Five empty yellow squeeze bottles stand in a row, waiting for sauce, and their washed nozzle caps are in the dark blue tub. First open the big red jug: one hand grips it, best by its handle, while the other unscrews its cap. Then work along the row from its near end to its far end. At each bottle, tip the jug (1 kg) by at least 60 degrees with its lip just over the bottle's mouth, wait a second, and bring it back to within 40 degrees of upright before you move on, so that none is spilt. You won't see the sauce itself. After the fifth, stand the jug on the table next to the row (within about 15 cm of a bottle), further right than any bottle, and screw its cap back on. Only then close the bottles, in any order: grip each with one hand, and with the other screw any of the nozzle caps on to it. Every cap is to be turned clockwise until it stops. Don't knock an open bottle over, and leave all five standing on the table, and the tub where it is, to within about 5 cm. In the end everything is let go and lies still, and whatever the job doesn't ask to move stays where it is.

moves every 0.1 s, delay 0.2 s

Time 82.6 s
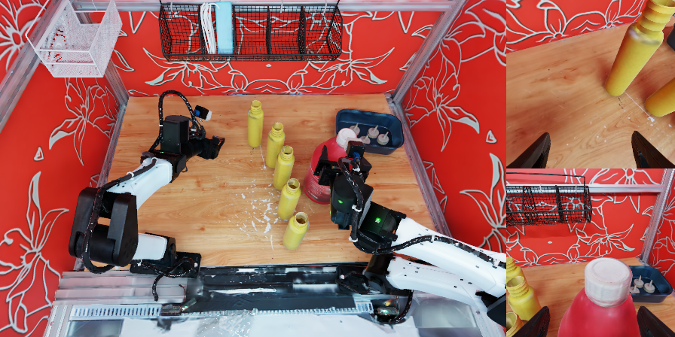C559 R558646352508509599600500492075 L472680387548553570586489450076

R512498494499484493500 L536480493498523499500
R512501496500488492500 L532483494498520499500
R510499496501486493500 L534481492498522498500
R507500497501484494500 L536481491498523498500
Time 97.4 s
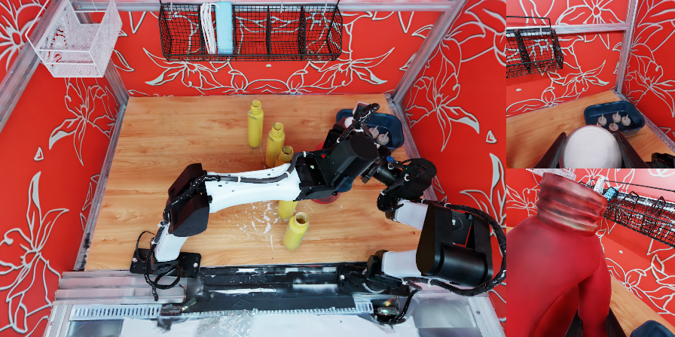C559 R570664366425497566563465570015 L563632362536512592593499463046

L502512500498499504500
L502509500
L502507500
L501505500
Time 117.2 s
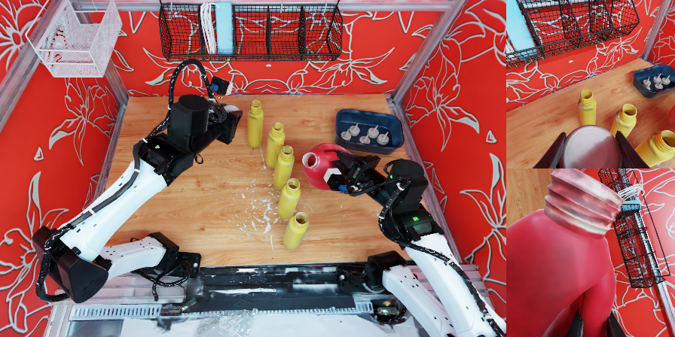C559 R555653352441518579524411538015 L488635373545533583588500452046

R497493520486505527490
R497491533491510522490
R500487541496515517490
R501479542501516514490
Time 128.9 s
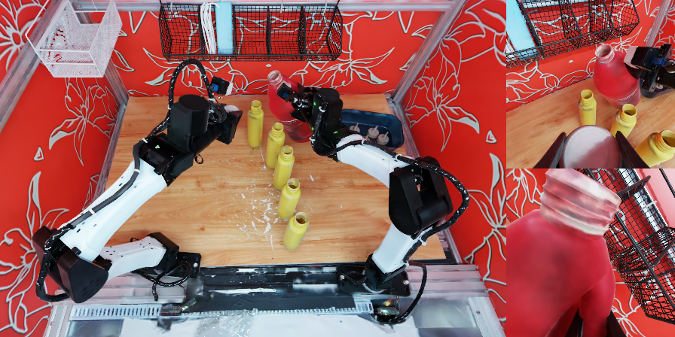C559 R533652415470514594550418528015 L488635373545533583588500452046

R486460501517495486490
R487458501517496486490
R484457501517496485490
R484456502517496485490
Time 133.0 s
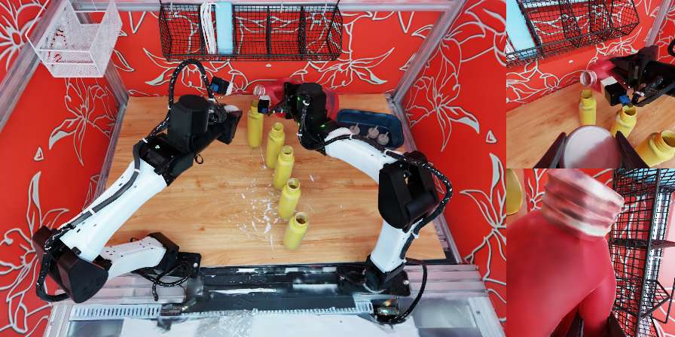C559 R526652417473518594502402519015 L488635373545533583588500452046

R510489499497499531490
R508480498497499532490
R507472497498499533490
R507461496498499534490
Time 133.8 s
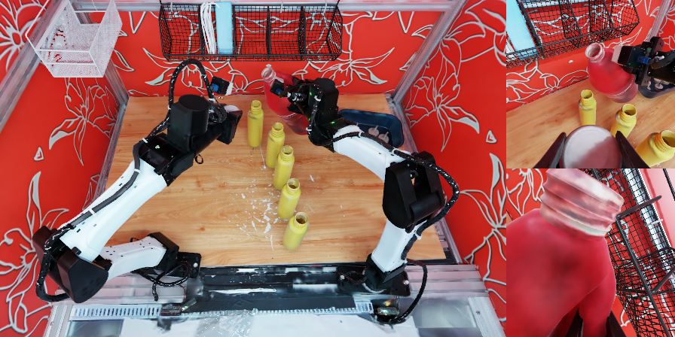C559 R531648418468515594545416529015 L488635373545533583588500452046

R534471473497490525490
R531488470496490520490
R526509469493489518490
R519521468492487517490
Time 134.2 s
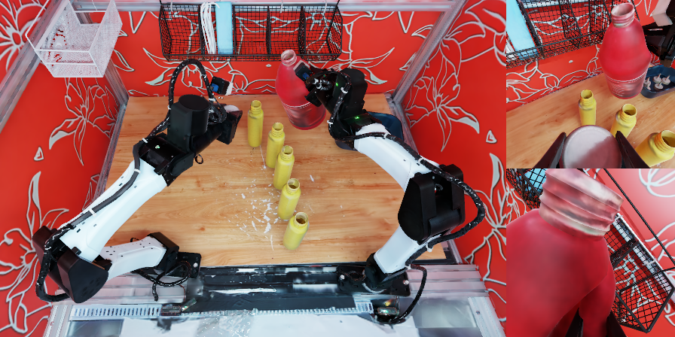C559 R543634414464508593561427530015 L488635373545533583588500452046

R514524469491487516490
R512521466492487517490 L509499495
R512513463494487517490 L517498490501499499500
R511508463495488517490 L521498488
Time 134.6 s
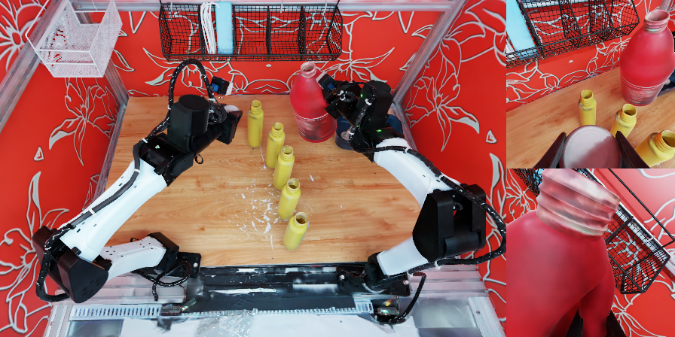C559 R554641404457513590565435540015 L488635373545533583588500453046

R509506463496488517490 L526496486502497499500
R506508465496488517490 L528494486502495498500
R504513465494488517490 L531492484503494497500
R502518467493489516490 L531487484505493496500
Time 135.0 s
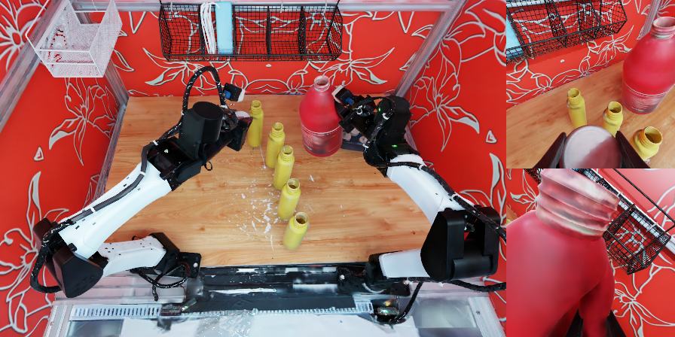C559 R561642394452511587567441545015 L498637367547535581586502450046

R500521469491489515490 L529483485506492495500
R500521471491490515490 L528482485506491495500
R499521473490490514490 L528483485506491494500
R499521474490491514490 L528484484505491494500
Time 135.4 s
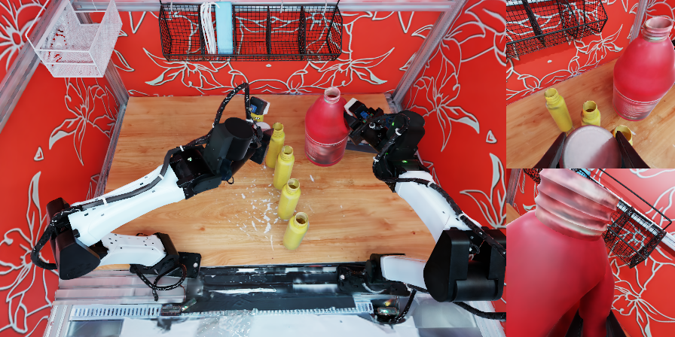C559 R564644385447508584568445549015 L510637359547532582586503450046

R499522475490491513490 L528486484505491494500
R498524475489492513490 L528486482505491495500
R498526475488492513490 L529487481505491495500
R498527476487492513490 L528487481505492495500
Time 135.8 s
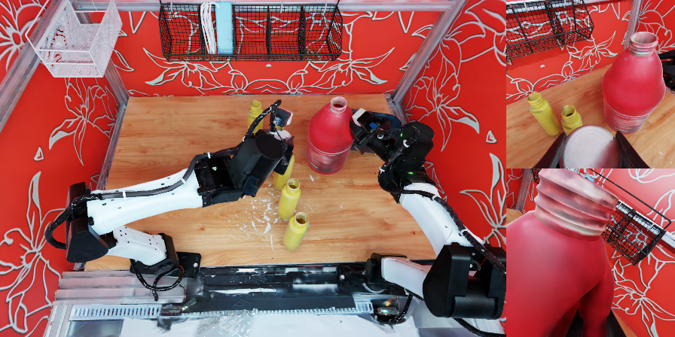C559 R566645378443506582568447551015 L522636352545528585588504452046

R498528476487492514490 L528488480505492494500
R498529476487492514490 L527490479505492494500
R498530477486492513490 L527490479505492494500
R497531477485492513490 L527491479505492495500
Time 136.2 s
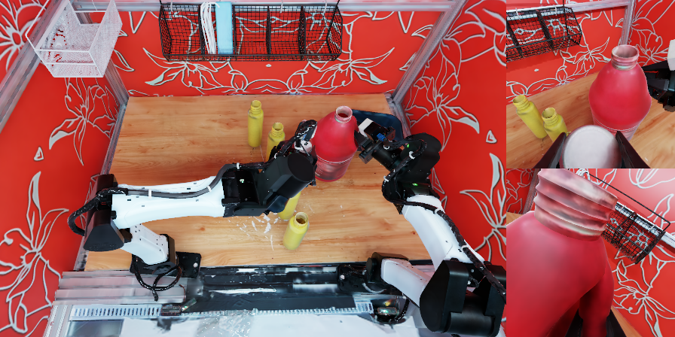C559 R568646372441503581568448552015 L533635345543525587589504454046

R497530479485492513490 L525491481504493495500
R497531481485493513490 L521492483504493496500
R497532484484493513490 L516493486503494496500
R497532488483494512490 L510494491503494497500
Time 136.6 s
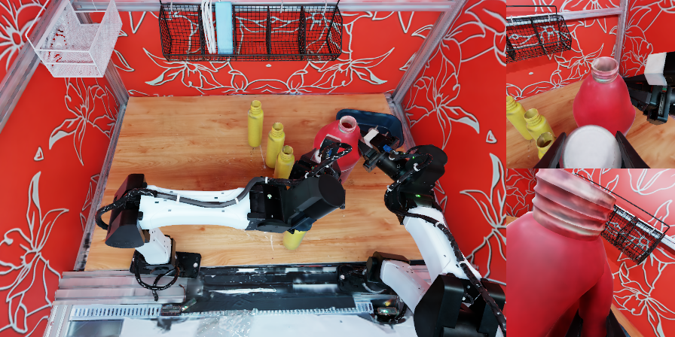C559 R569647365438500578567448553015 L544634336541519589590503457046

R497532490482495512490 L508495492503495497500
R498532491482496512490 L507496492502496498500
R498534492482496512490 L508496492502496498500
R499536494481496512490 L507497492502497498500
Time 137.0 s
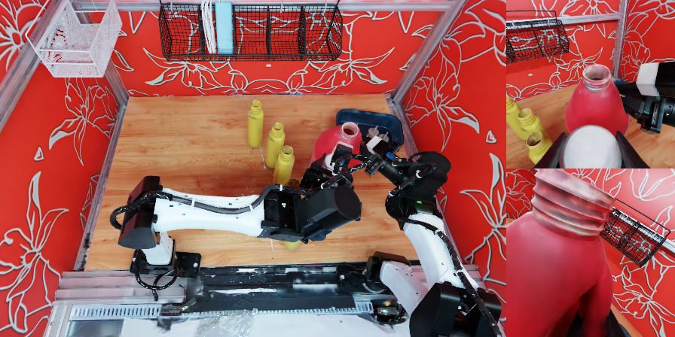C559 R569646361436498577566448554015 L548634334539517591592502460046

R499536495480496512490 L506498493502497499500
R500535495480497512490 L506499493502497499500
R499534495481497512490 L507498493501497499500
R499535496480497512490 L506498494
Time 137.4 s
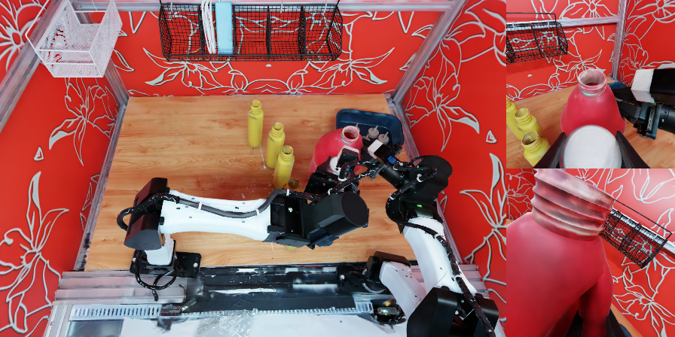C559 R569647360435498576565448554015 L550633332538515591592501461046

R499536498479497512490 L504498496
R500536500479497512490 L501500497
R500536501479498512490 L500502498
R500536501479498512490 L500502498501498502500
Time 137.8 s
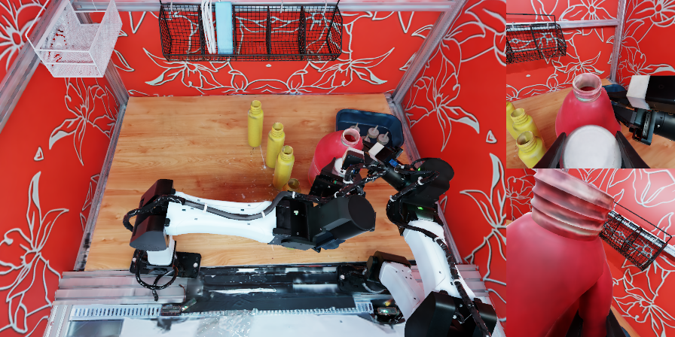C559 R568646358434497575564447555015 L552632331538514591592499462046

R500536501479498512490 L500502498501499502500
R500533502480499511490 L500503497501499502500
R500525502484499510490 L500502498
R499515501488499508490 L500502498
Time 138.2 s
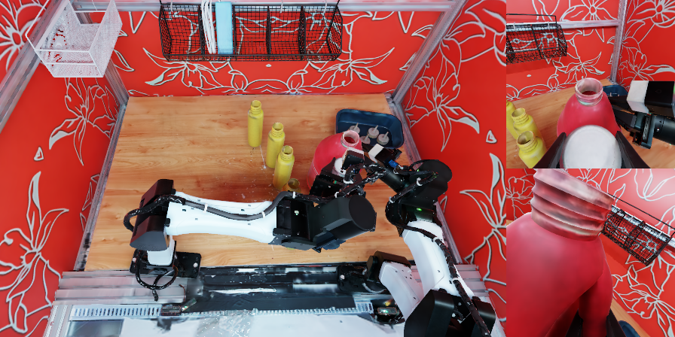C559 R569651358434500575566454559015 L552632330537514592593499462046

R499507500492499505490
R499502499496499503490
R499501499498499502490
hold
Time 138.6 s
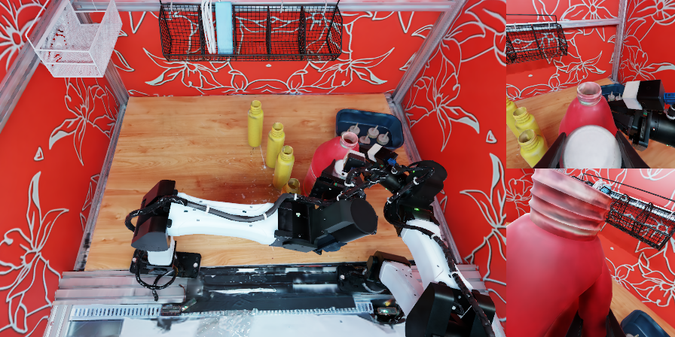C559 R569655359434504575569463563015 L552633330537514592593501463046

hold
hold
hold
hold
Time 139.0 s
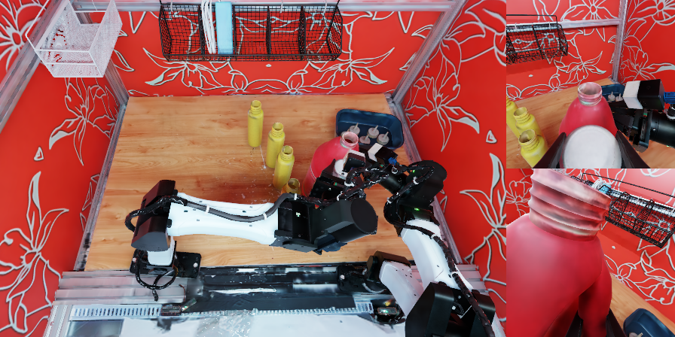C559 R569655359433504574569465564015 L552633330537514592593501463046

hold
R501502501502502500490
R503505502503504500490
R503511502504504500490
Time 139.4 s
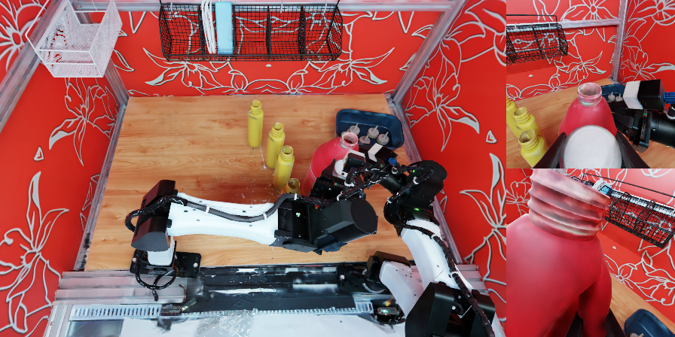C559 R569655358433503574569465564015 L552633330537514592593501463046

R503515503503504499490
R502510503503503499490
R501506502504502499490
R501503501505502498490
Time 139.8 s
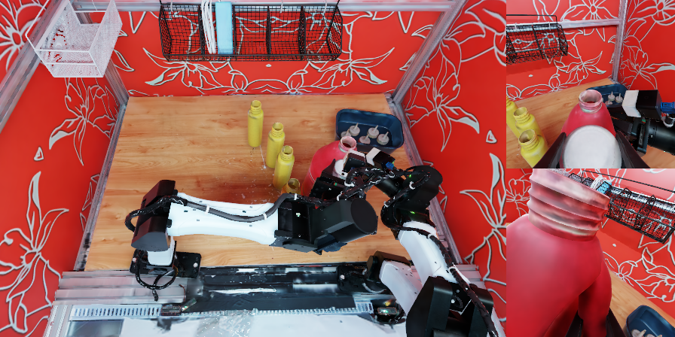C559 R569660358434503575570466563015 L552633330537514592593501463046

R500504501505501498490
R500504501504501499490
R500505501503501499490
R500505500502501499490
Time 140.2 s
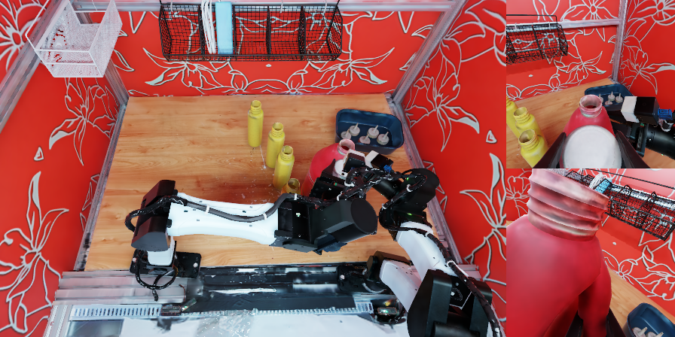C559 R569663358434503575570465562015 L552633330537514592593501463046

R499505500501501499490
R499505500
R500505500
R500505500
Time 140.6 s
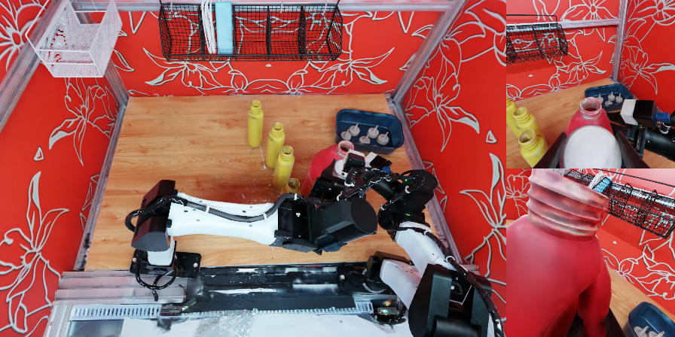C559 R569664359434502575570465562015 L552633330537514592593501463046

R500505500
R500505500
R500505500
R500505500
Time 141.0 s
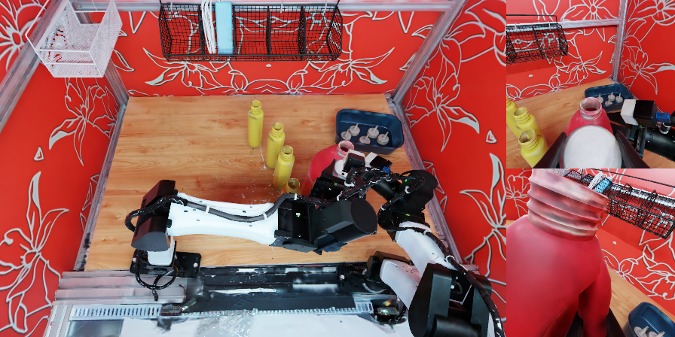C559 R569664358434502575570465562015 L552633330537514592593501463046

R501505500
R501505500
R500505500
R500505501
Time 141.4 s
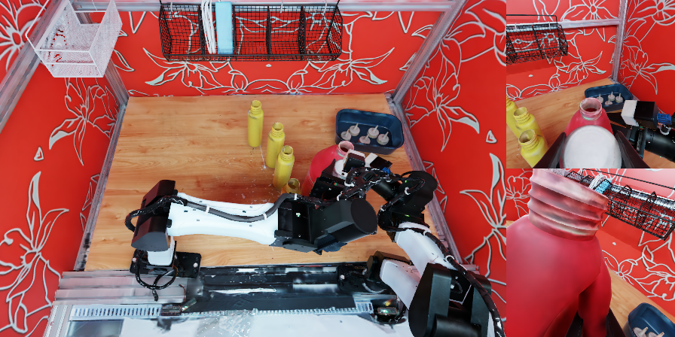C559 R569664358434501575570464562015 L552633330537514592593501463046

R501505501
R501505501
R501505501
R501505501 L505499512500500500507
R501505500 L509499524
R501505500 L515499535
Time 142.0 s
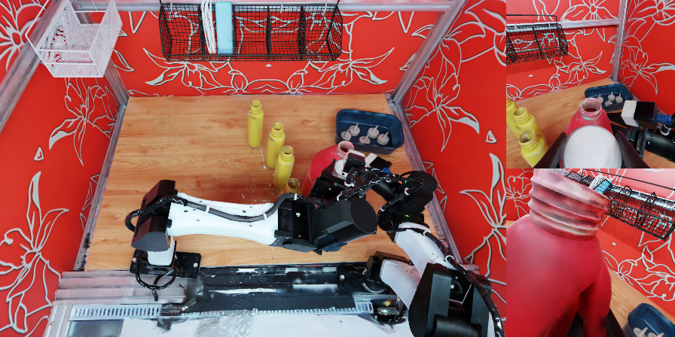C559 R569664358434501575570464562015 L552633330537514592593501463046

R501505500 L518502544
R500505500 L517506532
R500505500 L518506528500502502500
R500504500 L519505528500503502500
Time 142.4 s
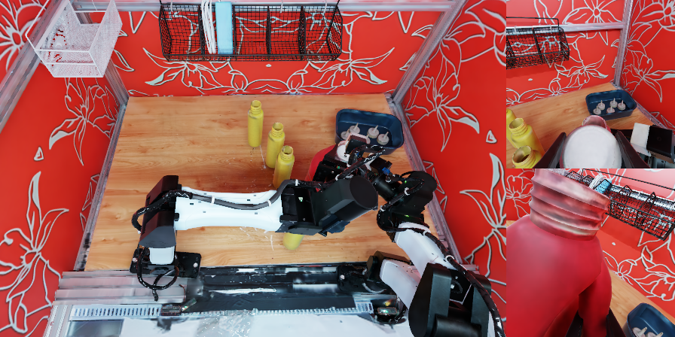C559 R569664358434501575570464561015 L555631340535513593594500465046

R500504500 L518504529
R501504500 L514507529
R501504500 L511509520
R500504500 L511509512
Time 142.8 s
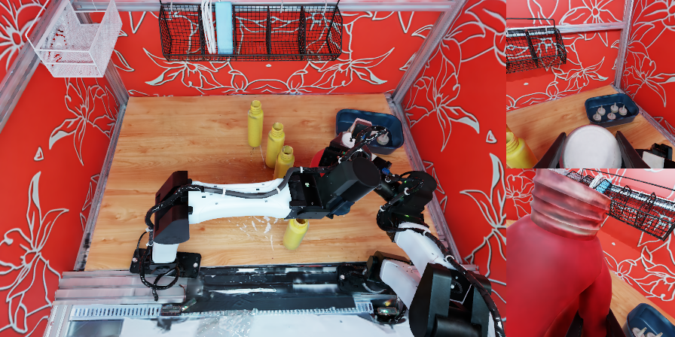C559 R569664358435501576570463561015 L558631349536514592593500464046

R500504500 L509511506
R500504500 L507513505
R500504500 L504516505
R500504499 L504521505
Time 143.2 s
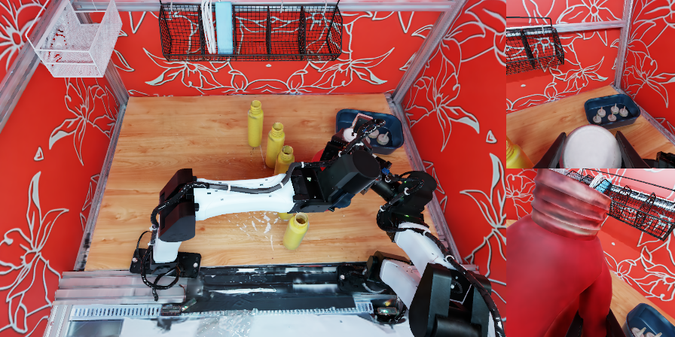C559 R569664358435501576570463561015 L560632352537514592593501463046

R500504499 L503527505
R500504499 L503527505
R499504499 L502527505
R499504499 L502527505
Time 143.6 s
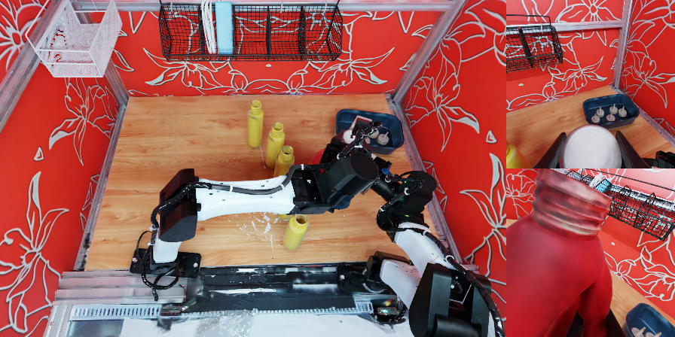C559 R569664358435501576570462561015 L561635352537513592593500462046

R499504499 L503529505
R499504499 L502533505499500505500
R500503499 L503544504498504510500
R499503499 L504555503497509515500
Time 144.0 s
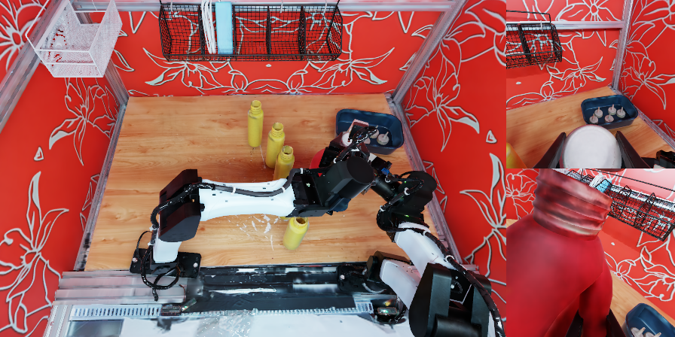C559 R569664358435501576570462561015 L561636352537511592593497463046

R499503499 L504555501496514516500
R499504500497500501490 L503550498496517517500
R500500500500500500490 L500500500500500500500
L500500500500500500500
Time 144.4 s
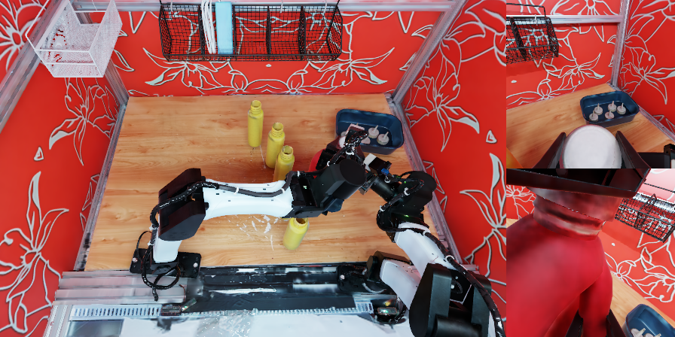C559 R569664358434501576569462561015 L561642353541512591591499459046

L500500501500496500500
L499505503500497501500
L499509503499498502500
L499509503499498502500
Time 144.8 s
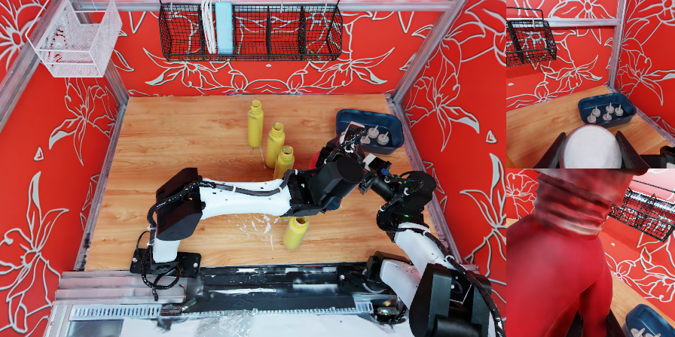C559 R569664358435501576569461561015 L561640354542511590591498458046

L499509503499498502500
L500508502
L500507502
L499503502
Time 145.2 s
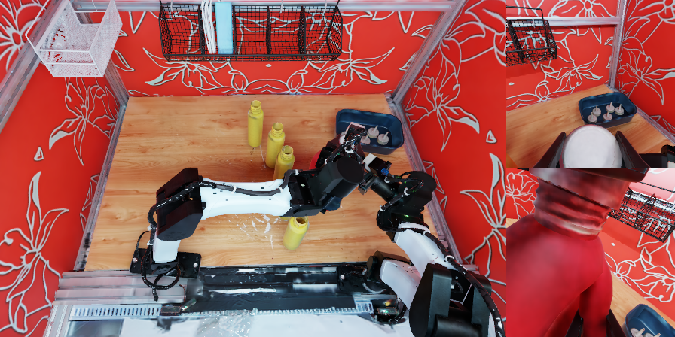C559 R569664358435501576569461561015 L561641354542512590591499458046

L500500501
hold
hold
hold
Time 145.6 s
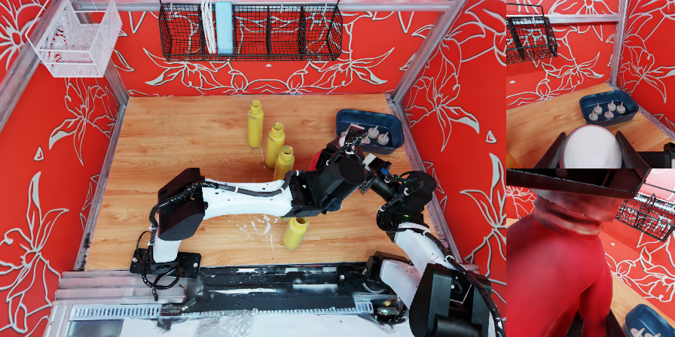C559 R569664358435501576570461561015 L561642354541512590591499459046

hold
hold
hold
hold
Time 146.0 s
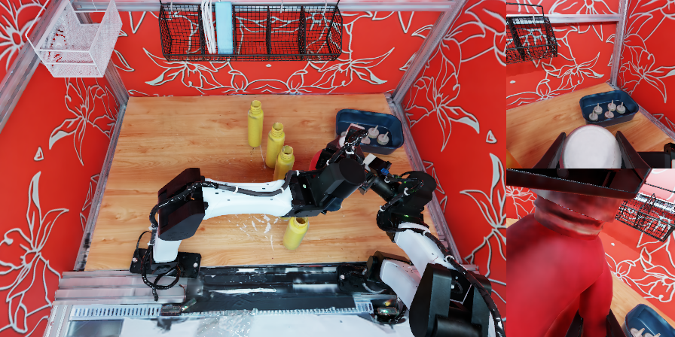C559 R569664358435501576570461561015 L561642354541512590591499459046

hold
hold
hold
L500507499499500504500
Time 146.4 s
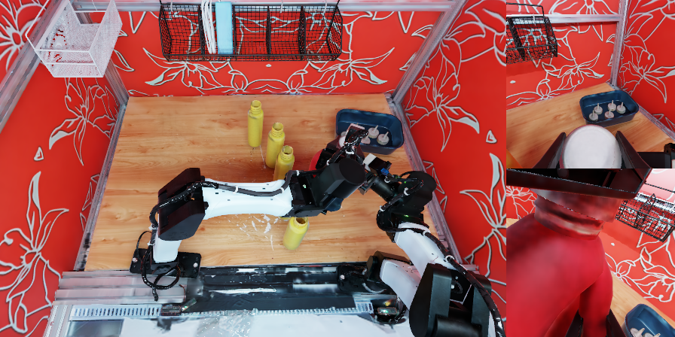C559 R569664358435501576570461561015 L561642354541512590591499459046

L501513497498501507500
L501516498498504508500
L501519499498507508500
L501519498498510508500
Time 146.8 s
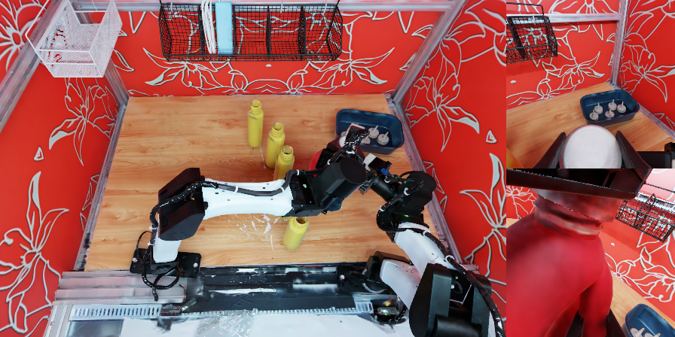C559 R569664358435501576570461560015 L561642354541513590591500459046

L501520496498514507500
L501520496498517508500
L501520496498519508500
L501520496498520508500
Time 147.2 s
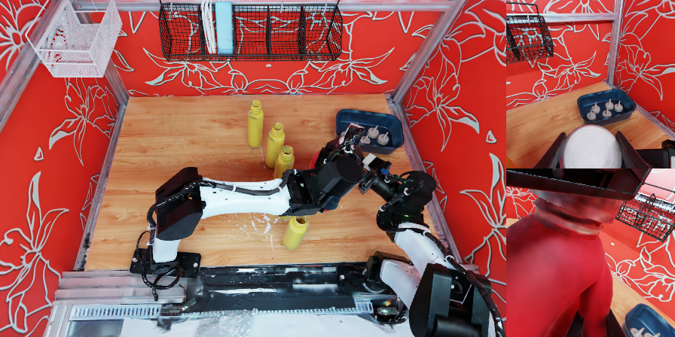C559 R569664358435501576570461560015 L561642354546513588589500454046

L501521495498520508500
L501521495498521507500
L500521495498522507500
L500521495498524507500
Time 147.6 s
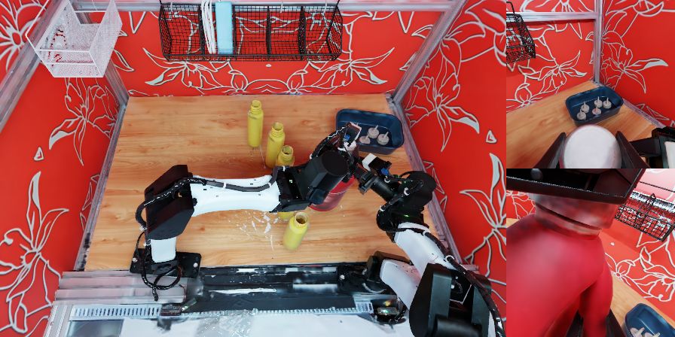C559 R569664359435501576570461560015 L561643354559513580580500440046

L500521494498525507500
L500521494498527507500
L500520493498528507500
R499499500500498500490 L499518493498530506500
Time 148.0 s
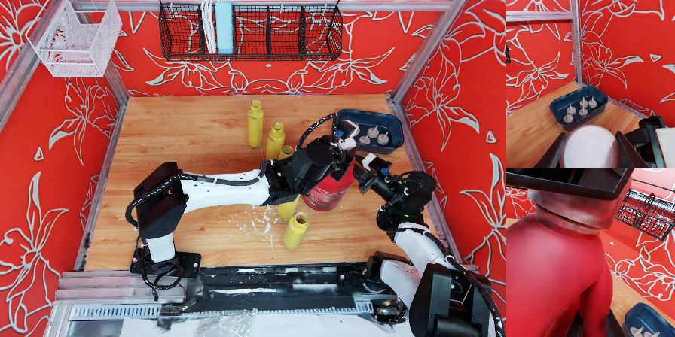C559 R569664359435501576570462560015 L562643354576513564564499423046

R498500500500496500490 L499516492498530505500
R497499500501495500490 L498514492499530504500
R497499500501494499490 L497512492499530504500
R496498500501493499490 L497509491500530503500
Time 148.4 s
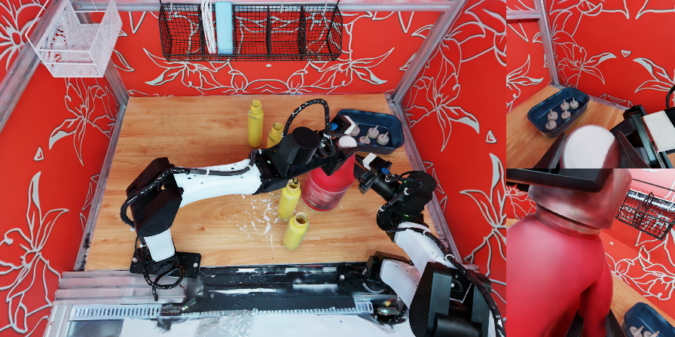C559 R569664359435501576570462560015 L562643354590514541542498409046

R497499500500493499490 L497507492500530502500
R498499501499494500490 L499505493501530501500
R497499501499494500490 L498504493501530501500
R497499501500493500490 L497504493501530501500
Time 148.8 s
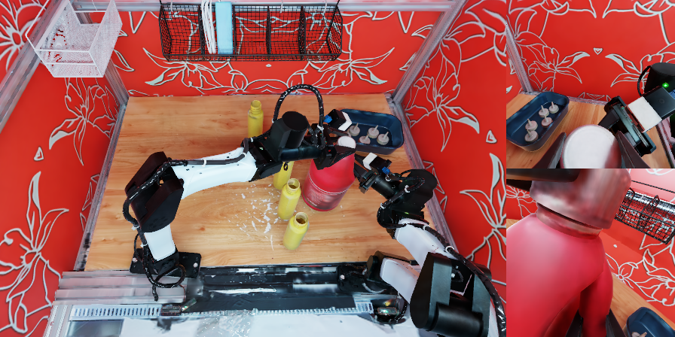C559 R569664359432501573567461563015 L562643354597514518519498402046

R496499500500493500490 L497504493501530501500
R497499501500493500490 L496504493501529501500
R496499501500493500490 L495504493501529500500
R495499500500492499490 L494504492501529500500
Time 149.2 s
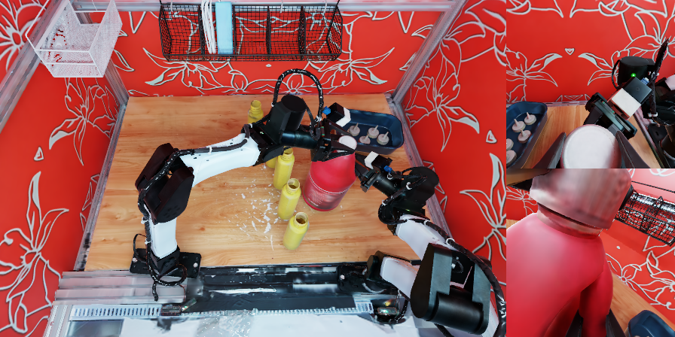C559 R569664360429501571565462566015 L562643354599514490491497400046

R495499500500492499490 L493504492500530500500
R494499499500492499490 L492504492500529500500
R494499499500491499490 L492504491500530500500
R493499497501491499490 L491505490501530499500
